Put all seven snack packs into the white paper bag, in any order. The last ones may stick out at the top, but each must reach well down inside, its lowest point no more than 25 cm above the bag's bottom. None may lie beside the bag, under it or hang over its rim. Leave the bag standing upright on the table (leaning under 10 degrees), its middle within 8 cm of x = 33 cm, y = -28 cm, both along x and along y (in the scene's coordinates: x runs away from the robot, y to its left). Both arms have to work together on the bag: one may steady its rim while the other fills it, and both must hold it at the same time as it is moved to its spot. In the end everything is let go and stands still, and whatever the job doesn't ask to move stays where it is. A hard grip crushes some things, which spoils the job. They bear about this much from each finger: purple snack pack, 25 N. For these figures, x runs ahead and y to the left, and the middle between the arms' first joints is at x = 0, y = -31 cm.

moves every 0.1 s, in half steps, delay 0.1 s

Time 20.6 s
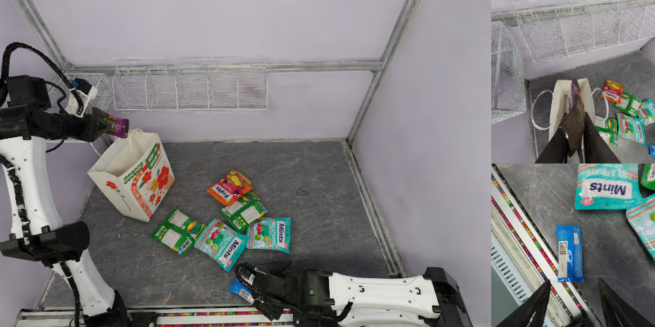C550 R510702293464590525553498585065 L400620384526565572595497468018

R453552510501496506500 L503624507454504516500
R444552513501496510500 L503646509446506520500
R444540513502496516500 L501656510445504522500
R444528513502496518500 L498656506447504523500
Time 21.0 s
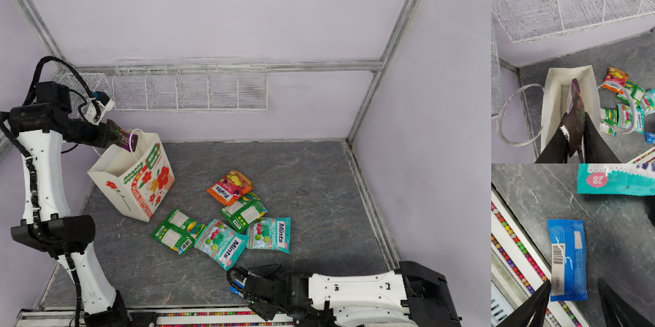C550 R508714294470592524552495585065 L401636387525579556594494467018

R450510511502498518500 L496652499453502522500
R460502507502498516500 L493646496460502522500
R471494505501498513500 L491644496471502519500
R481494504501500510500 L489638502484502518500
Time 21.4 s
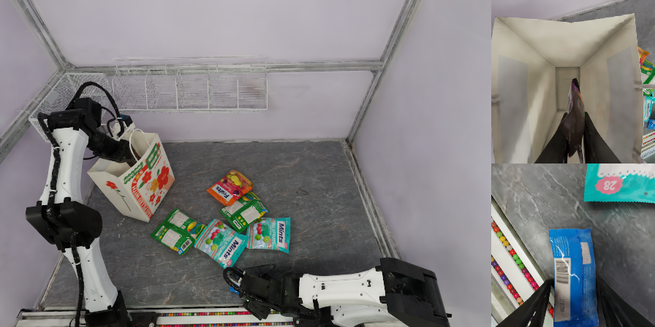C550 R504717295465591524551497586065 L403661386520593532594491468018

R486496503500500507495 L488624504495504516500
R487496501501500506495 L490600508505504515500
R489496502501500506495 L490570512510504514500
R491496503502500504495 L493554515510504514500
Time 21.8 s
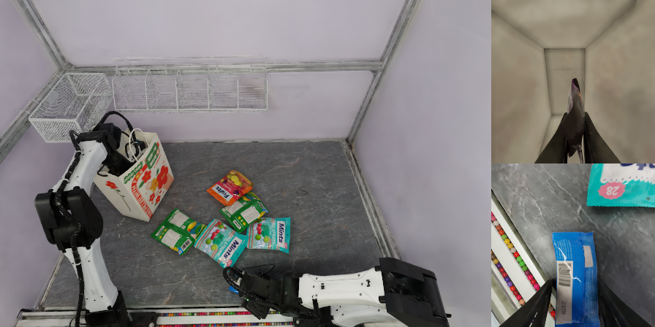C550 R503717295464590523551498586061 L402688384517597519594489469018

R492496505502502504495 L494534513508504513500
R494496506502502504495 L496526507504504512500
R497498505502502501495 L496514499502504508500
R502500501501502498495 L497512493499504509500
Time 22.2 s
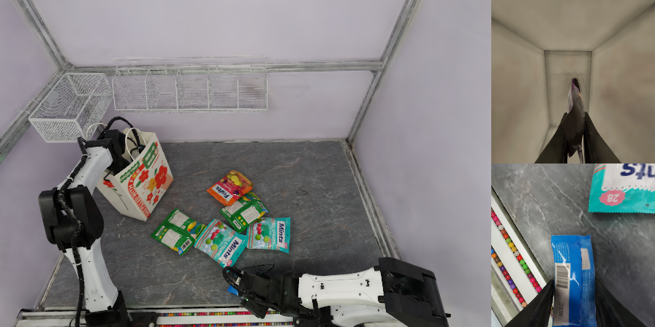C550 R501716296462589523551499586054 L402694387515596522594493468018

R504502501499500497495 L497512486497504508500
R504500501499500497495 L498510484496502507500
R504500498499500497495 L498508484496502507522
R504500498499500497495 L498504484496502507522
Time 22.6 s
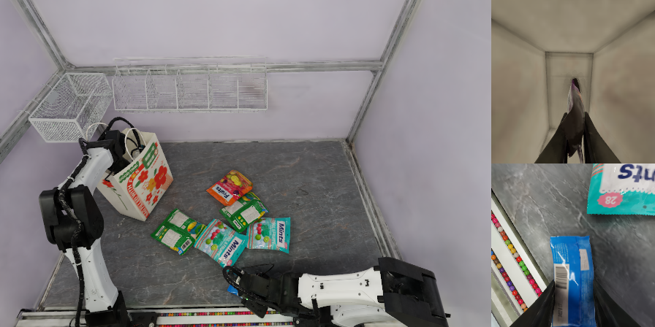C550 R501716296462589524551499586048 L401695388514596523594494467022

R504500498499500497495 L499502487497502505513
R504500498498500499495 L499500487
R504500498498500499507 L498496492
L500494493
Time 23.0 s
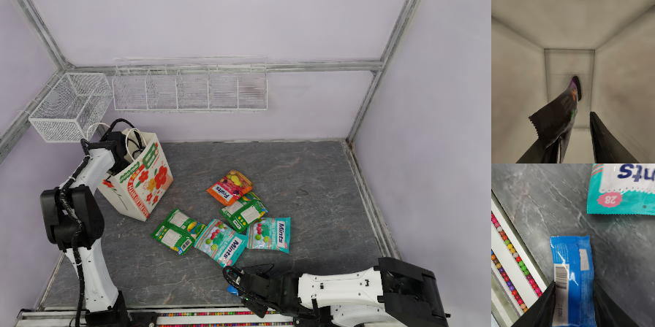C550 R501716296462589524551499586047 L401697387511597522594496467039

L501492496
L501492496
L502494497
L501494498
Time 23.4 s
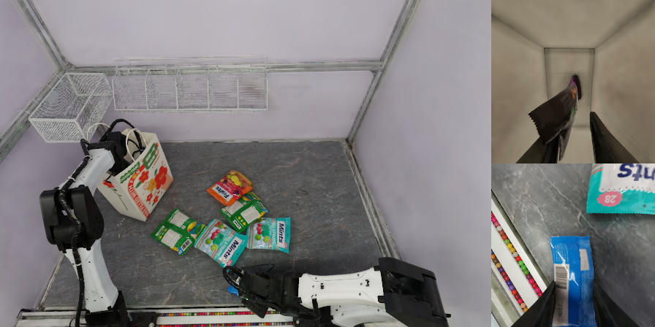C550 R501716296462589524551499586047 L401696386511597522594497467039

hold
hold
hold
R501490498 L502484501
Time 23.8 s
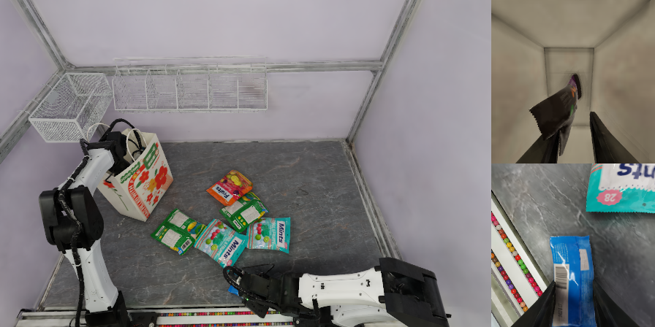C550 R502717296462589524551498586047 L401696386511597521594496467039

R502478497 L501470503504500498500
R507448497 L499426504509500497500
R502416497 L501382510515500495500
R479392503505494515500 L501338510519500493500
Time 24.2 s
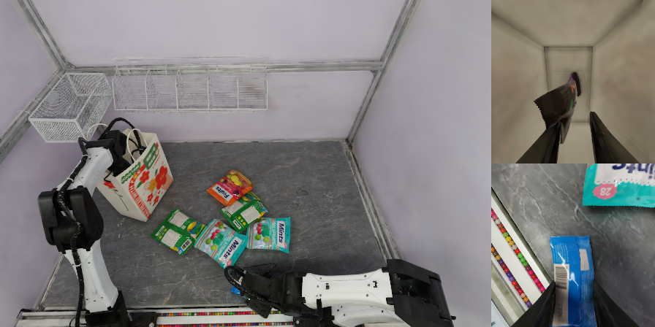C550 R504713295464590524551498586047 L401692385511597521594496466039

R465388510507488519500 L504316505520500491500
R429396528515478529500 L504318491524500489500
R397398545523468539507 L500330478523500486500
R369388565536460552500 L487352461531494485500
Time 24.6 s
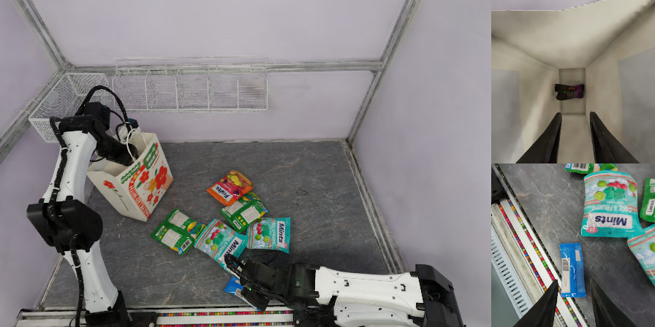C550 R498697298454585525549500587043 L402660389513591539594501466039

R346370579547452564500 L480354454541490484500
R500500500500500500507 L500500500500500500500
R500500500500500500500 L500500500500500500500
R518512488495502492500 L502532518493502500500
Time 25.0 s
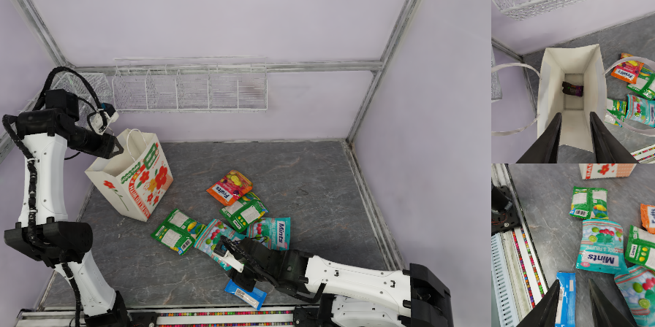C550 R488690306442577527540498591040 L400641382514584552595503469039

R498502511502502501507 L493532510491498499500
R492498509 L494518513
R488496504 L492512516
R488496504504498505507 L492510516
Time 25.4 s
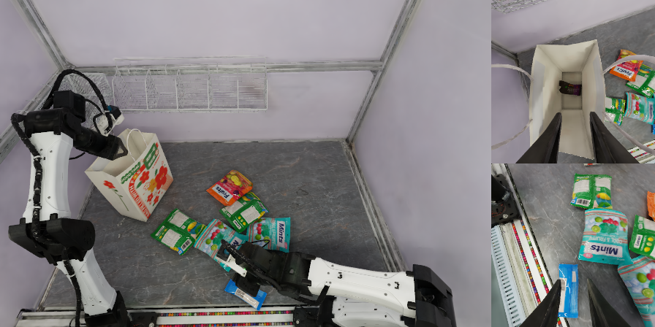C550 R491691305445579526541499591037 L401644382515586548595501467039

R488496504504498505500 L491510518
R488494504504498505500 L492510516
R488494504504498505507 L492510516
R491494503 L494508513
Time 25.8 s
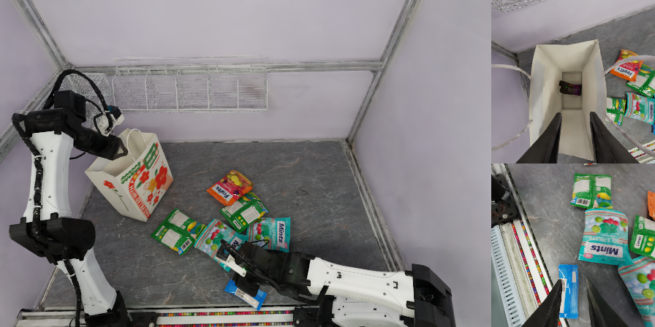C550 R490691305445579526541499591034 L401644382515587548595501468039

R493496503 L495502511
R496498502501500503507 L496496507
L497496505
L498496503
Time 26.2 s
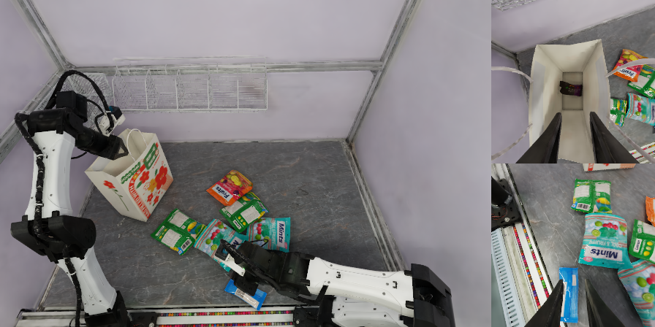C550 R489691305443578527541499591030 L400645383515587547595501468039

R503504499500500500507
R503504499
R503502499
R500498500500500500507
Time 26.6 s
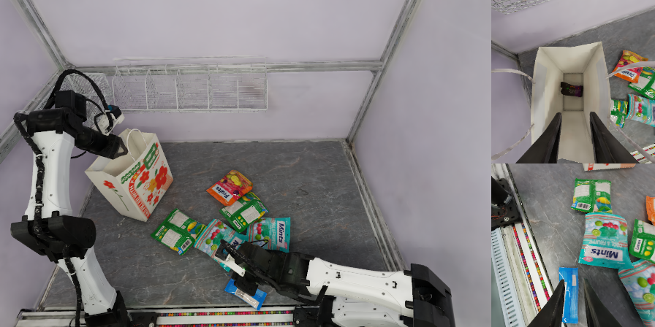C550 R489691305443578527541498591027 L400645384515586548595502468039

hold
hold
R500498500500500500507
hold
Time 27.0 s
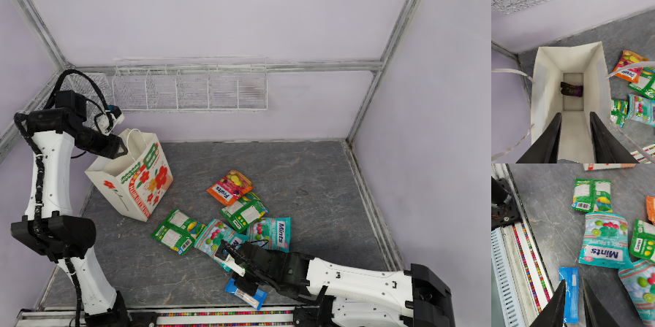C550 R489691305443578527541498591024 L400645384515586548595502468039

hold
R500498500500500500507
hold
hold
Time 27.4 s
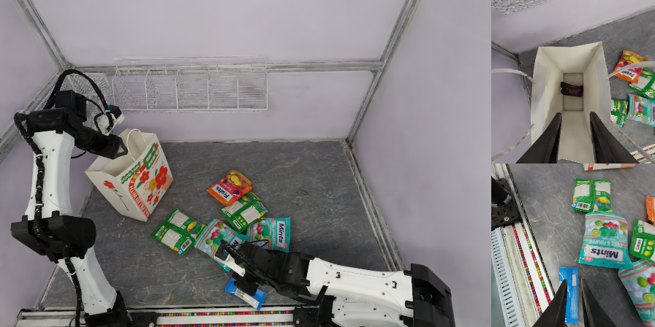C550 R489691305443578527541498591020 L400645384515586548595502468039

R500498500500500500507
hold
hold
R500498500500500500507
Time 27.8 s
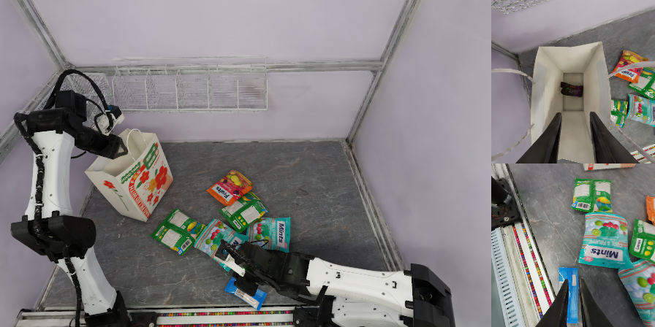C550 R489691305443578527541498591017 L400645384515586548595502468039

hold
hold
R500498500500500500507
hold
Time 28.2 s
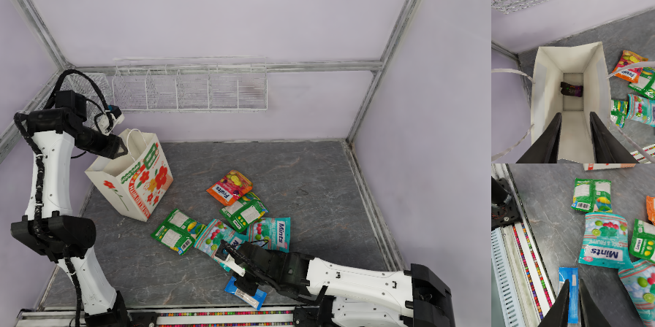C550 R489691305443578527541498591014 L400645384515586548595502468039

hold
R500498500500500500507
hold
hold
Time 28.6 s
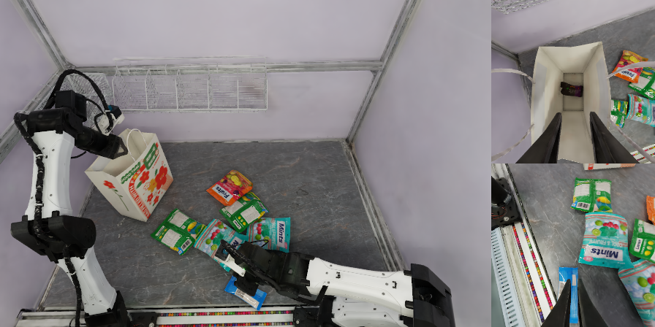C550 R489691305443578527541498591010 L400645384515586548595502468039

R500496500500500500507
hold
hold
R500498500500500500507
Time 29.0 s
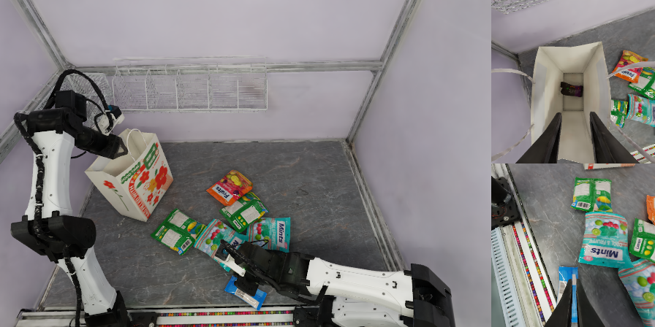C550 R489691305444578526541498591007 L400645384515586548595502468039

hold
hold
R511508490498502496540 L497486501507500497500
R521518478494504494540 L495472504513498494500
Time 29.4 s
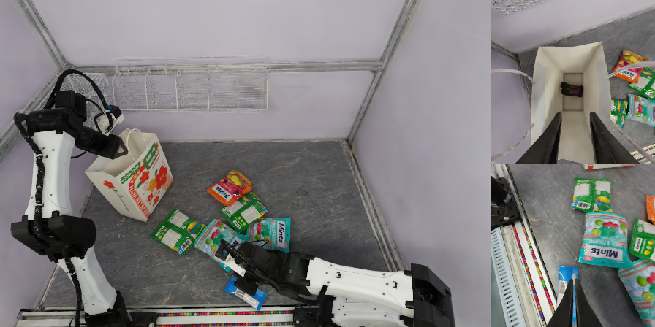C550 R489691305444578526541498591014 L400645384515586548595502468039

R550538456489508483540 L491428506530500486500
R578562439486514474523 L495384508548502481500
R590576439485516469513 L502354504556506479500
R594580451486520467500 L513334499561510483500
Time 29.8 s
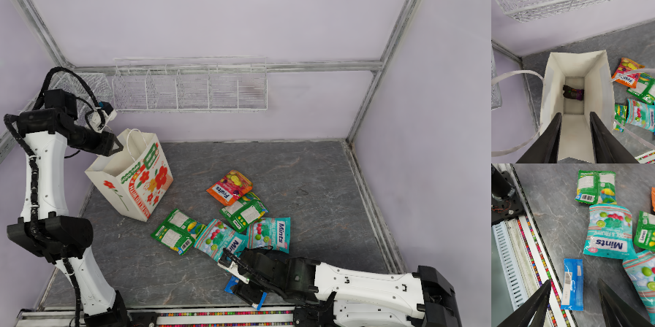C550 R494692299446581524541500591065 L396640385518581556596499471039

R569560475490518475500 L522362495549512487500
R547544490493514481500 L524402492535510490500
R530534498497512486500 L522444493522508493500
R524530499498508489500 L516462494515506495500
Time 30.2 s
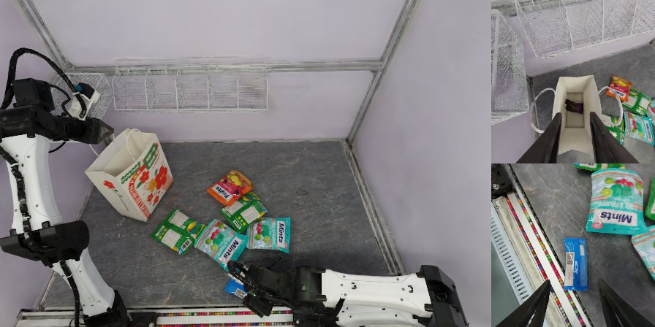C550 R501697294455586523546500589065 L397624386523567570595500469039

R522528500499506490500 L512468493514506497500
R520528499499504490500 L510468492511504498500
R517522499499504490500 L511470490511504498500
R510514499499502494500 L511468490510504499500
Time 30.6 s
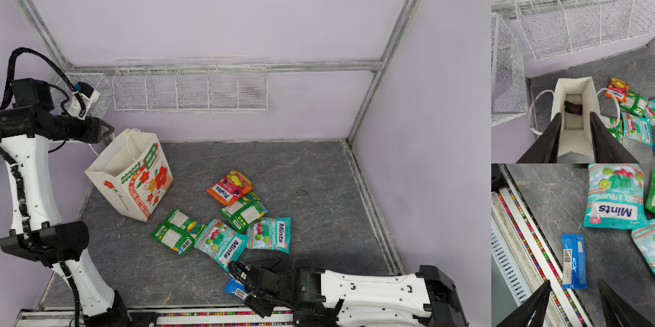C550 R503700294458587524548499588065 L397623386525566571595499468039

R504508501 L510472492510504499500
R503504499 L507478493509502501500
L505486496506502502500
L500496500
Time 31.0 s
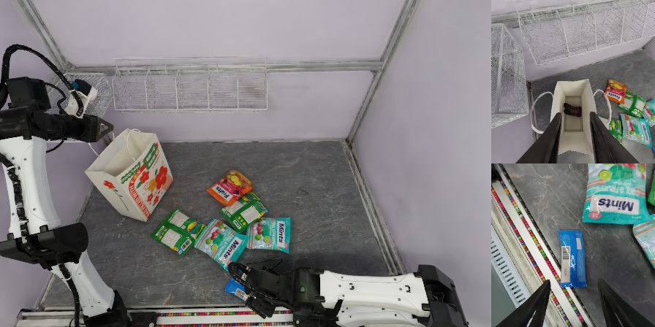C550 R504701294460588524548499588065 L398619385526563574594500467039

L498506506
L497510508
L497510508
L497510508
L498510506
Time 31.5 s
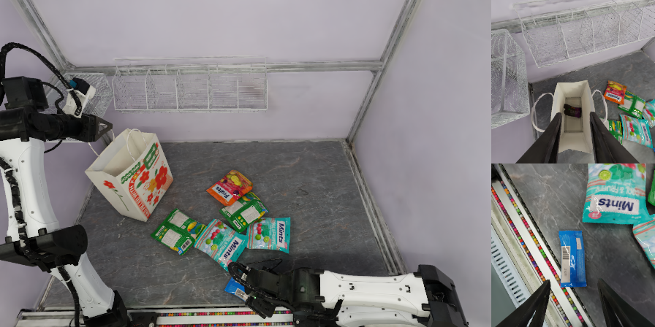C550 R504701294460588524548499587065 L399618384526561575594501467039

L498512506
L498508503
L499504502
hold
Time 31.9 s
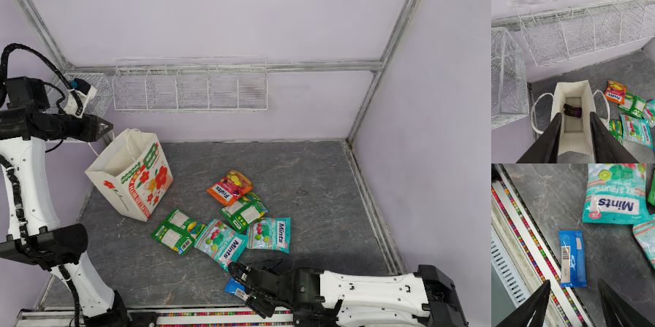C550 R504701294460588524548499587065 L398619385526562574594500467039

hold
hold
hold
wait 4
R496508499
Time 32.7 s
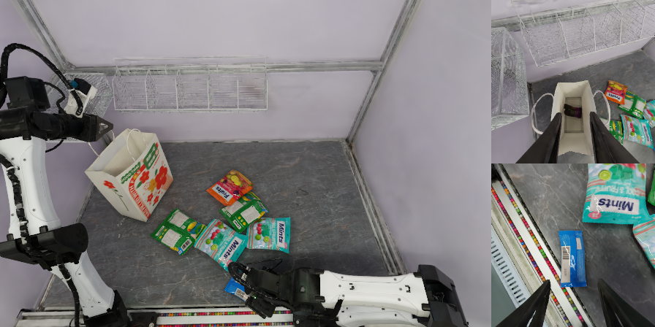C550 R504701294460588524548499587065 L398619385526562574594500467039

R493518500499498497500
R484538502499496497500
R475554505499494497500
R466562509499492502500
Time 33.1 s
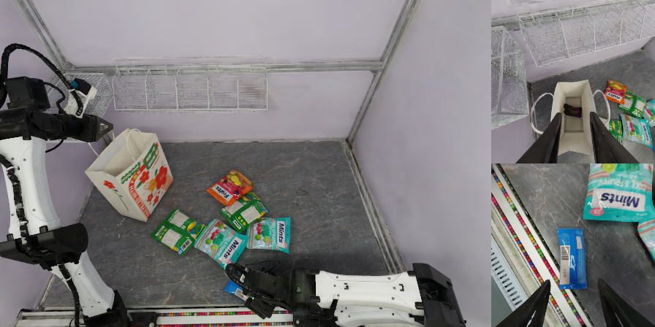C550 R504705294463590523548497588065 L398619385526562574594500467039

R456560512498494506500
R455544514501496510500
R455530511501496513500
R461510508501496513500
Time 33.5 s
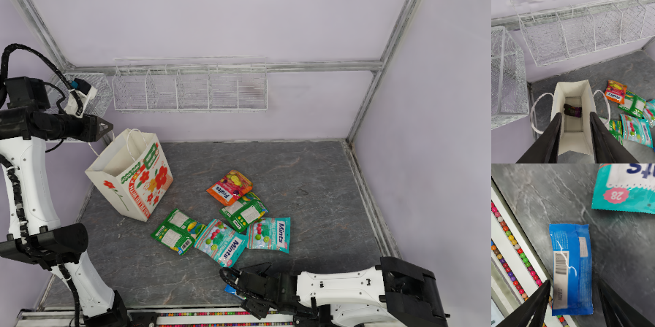C550 R502716295466592521546496589065 L398619385526562574594500467039

R471502508501498513500
R481498504501498510500
R487500501500498507500
R492502502499498504495
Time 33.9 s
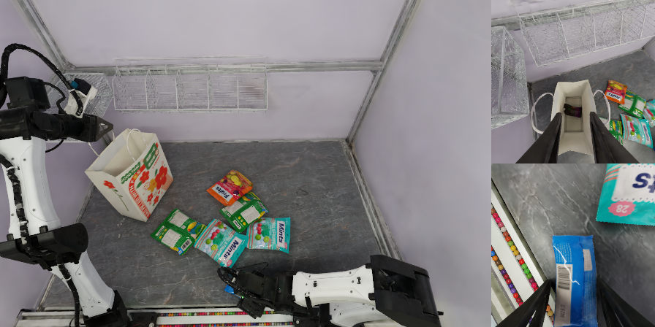C550 R498717296462590522546498589065 L398619385526563574594500467039

R494502501499498502495
R497502501499498502494
R497502501500498500494
R498502499500500500494
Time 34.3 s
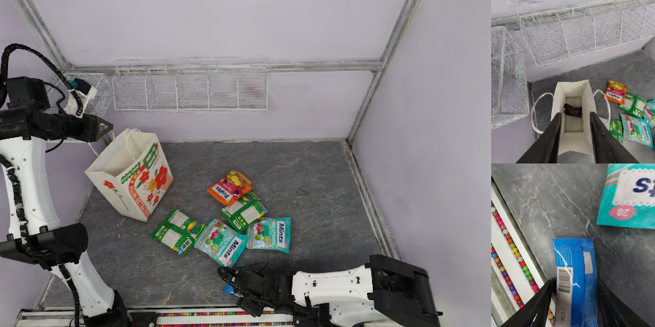C550 R498717296461589522545498589059 L398619385526563574594500467039

R500502500500500500494
R503502499500500500494
R503502499498500499494
R503502499499500497494
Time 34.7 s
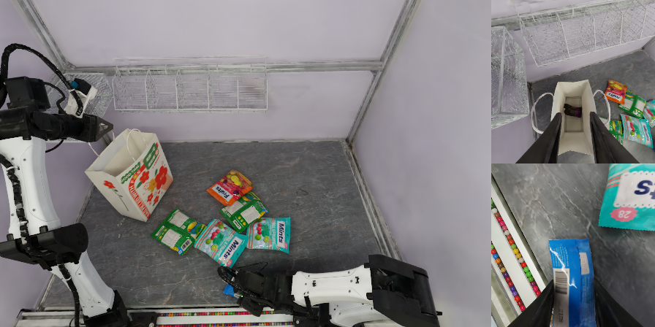C550 R497717296460589521545499589050 L398619385526563574594500467039

R503502499499500497494
R503502499499500497494
R503500499499500497495
R503500499501500498495
